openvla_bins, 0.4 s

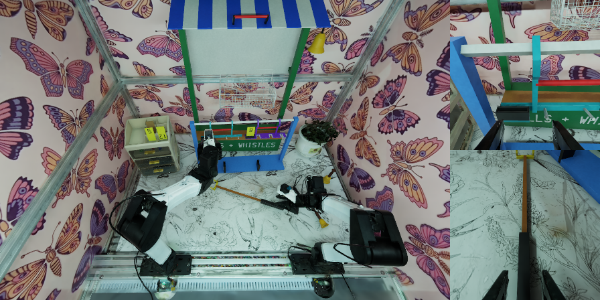R 251 239 878, -75 16 64, 33 -74 58, 30. L -72 -40 852, -9 -68 73, 100 -5 7, 45. Camera 903, -1 -63 -78

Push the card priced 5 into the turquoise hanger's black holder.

128 128 128 128 128 128 86 43 122 116 102 128 123 132
